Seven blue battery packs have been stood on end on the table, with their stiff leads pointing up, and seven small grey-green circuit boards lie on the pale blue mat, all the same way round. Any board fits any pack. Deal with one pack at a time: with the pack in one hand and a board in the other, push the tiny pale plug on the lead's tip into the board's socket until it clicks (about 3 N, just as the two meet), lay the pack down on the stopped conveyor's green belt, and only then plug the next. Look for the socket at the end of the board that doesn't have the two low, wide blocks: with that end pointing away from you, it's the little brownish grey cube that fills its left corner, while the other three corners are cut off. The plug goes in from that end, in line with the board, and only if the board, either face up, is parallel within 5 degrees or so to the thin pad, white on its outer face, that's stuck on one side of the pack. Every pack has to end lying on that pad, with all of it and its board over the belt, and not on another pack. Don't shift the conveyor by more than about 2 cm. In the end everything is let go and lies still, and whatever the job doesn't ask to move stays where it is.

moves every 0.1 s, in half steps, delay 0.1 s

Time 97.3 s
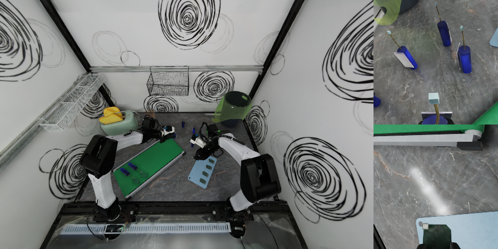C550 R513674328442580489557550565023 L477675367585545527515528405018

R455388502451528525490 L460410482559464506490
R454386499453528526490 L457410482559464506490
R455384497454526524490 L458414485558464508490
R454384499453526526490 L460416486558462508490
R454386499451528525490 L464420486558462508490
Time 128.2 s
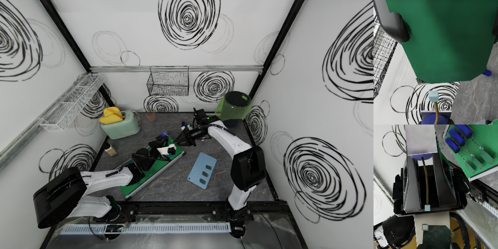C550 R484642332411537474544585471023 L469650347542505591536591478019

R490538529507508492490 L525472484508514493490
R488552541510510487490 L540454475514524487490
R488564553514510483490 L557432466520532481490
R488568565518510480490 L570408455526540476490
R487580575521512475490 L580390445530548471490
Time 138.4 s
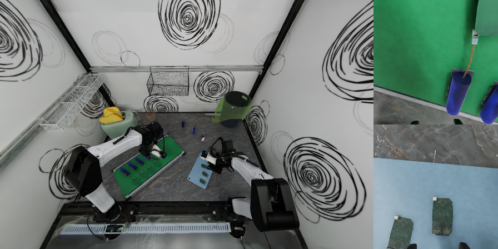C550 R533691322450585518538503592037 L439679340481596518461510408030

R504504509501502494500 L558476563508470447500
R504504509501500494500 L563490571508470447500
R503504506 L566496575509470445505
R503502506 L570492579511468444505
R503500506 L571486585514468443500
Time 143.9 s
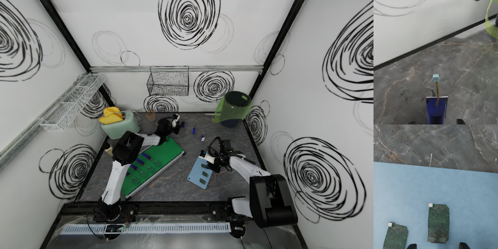C550 R531693324451585517537502593037 L486686405558528576579500439035

R486532513501506498500 L513526514496498502500
R488534509502506497500 L513518517
R494534503500506496500 L512514511
R500530500500506496500 L507516508
R507530500500506496500 L507516508497498501500
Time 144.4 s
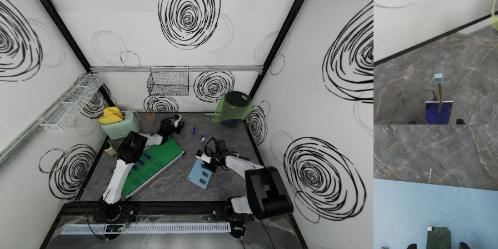C550 R526696326450585518537502593037 L488690409558529576580500440035

R509534496499504495500 L508516509
R510534494499504495500 L508514507
R515530495499504495500 L506514506
R516526493500504493500 L506514506
R515522495500504493500 L504510505
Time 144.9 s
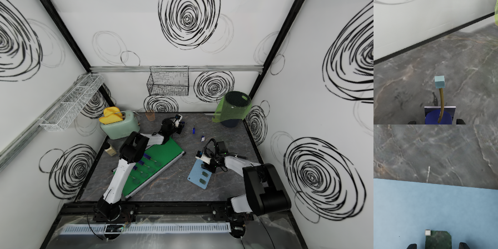C550 R526699326450584518538502592037 L490692410557529577580500440035

R513520494499504495500 L502508501
R513518494499504495500 L501506498
R513518494499504495500 L501504498
R513518494499504495500 L501504498
R513518494499504495500 L501504498
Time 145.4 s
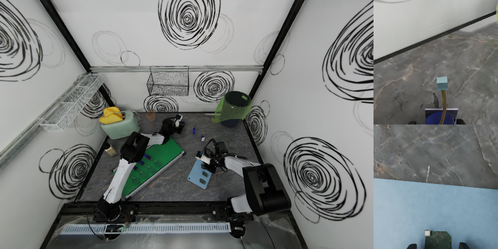C550 R527700326450584519538502592037 L490693411557529577580500441035

R512516495499502495500
R508510498
R504504500
R504504500
R504504498
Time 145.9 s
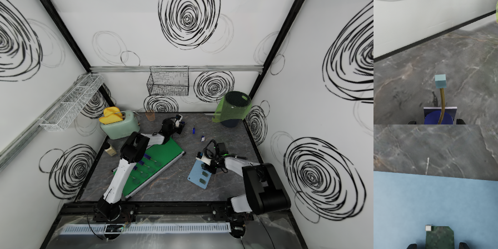C550 R528701325451585519539501592037 L490693411557530577580499441035

R504504498
R504504498
R504504498
R504504498
R502504497
R502504497
R502504497
R502504497
R502502497498502499463 L500498500500498500465
R502502497498502499463 L500500500500498500465
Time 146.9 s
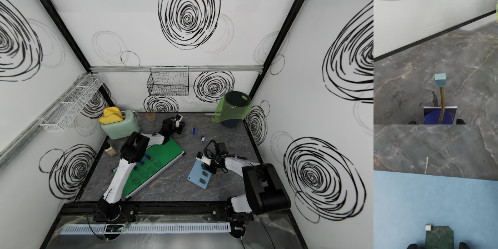C550 R528701326451585520539501592030 L490693411557530577580499441026

R500502496497500501478 L500500500500500500482
R499502495497500501478 L500500500500500500482
R499502495497500501478 L500498500500500500482
R499488495496500500490 L498484496
R499472495493502500490 L495470493
R495450497481510505490 L489450482
R489428498468516512490 L484430475
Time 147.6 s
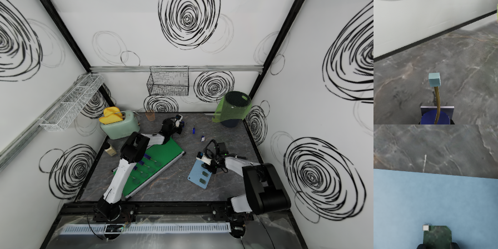C550 R529701325453586518540503592023 L490693411556530577581499441019

R474404508464522518490 L474410457508500509490
R461390512461524524490 L469388450522502517490
R449392501455524527490 L463382440534502522490
R442398492452524528490 L465382436542502524490
R448418486460518525490 L472400452537502519490
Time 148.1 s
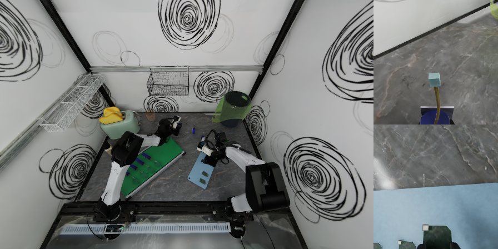C550 R527687328451587507552523582023 L484687401554535577580508441018

R442416485460518525490 L472406452539502520490
R440412488459518527490 L466408446541502521490
R442416497467516525490 L468414452537502516490
R439410497469516526490 L469402450541502517490
R437406494463518527490 L468396447545502519490
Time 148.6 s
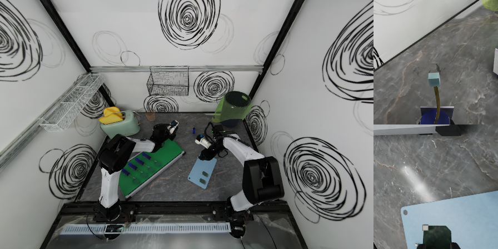C550 R521677328445584495559543568023 L479681390551534579576525441019

R442414497469516526490 L472410449538502517490
R441408498466518527490 L471408446540502518490
R438402495463520527490 L467408444542502519490
R442410497469516526490 L467420449537502516490
R441404494468516528490 L467416444538502517490
